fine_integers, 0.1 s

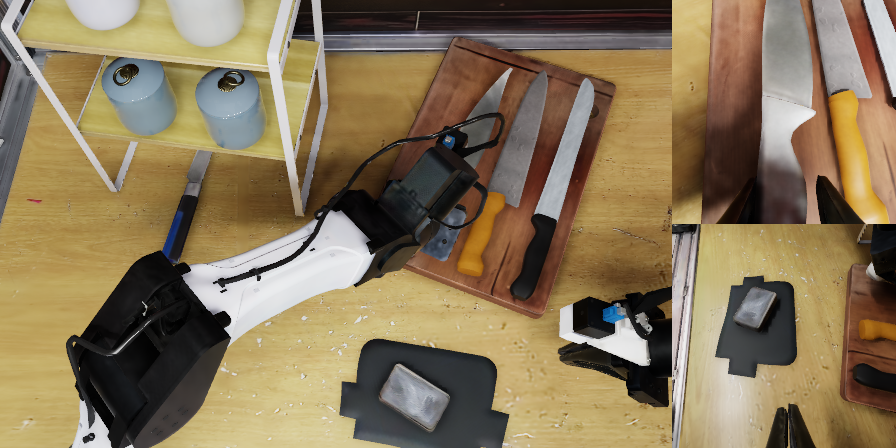R 198 -231 126, 10 71 -69, 99 -16 -2, 0. L 402 -89 80, 56 -30 -77, -46 -89 1, 38. Camera -3 -5 855, 44 5 -90, 3 -100 -4
19844,-23102,12616,-19026,-16101,-7879,0,40217,-8933,7965,27236,-6589,9805,3848

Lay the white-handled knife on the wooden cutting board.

19853,-23104,12625,-19026,-16104,-7883,0,41461,-9854,8501,27301,-5749,10560,0
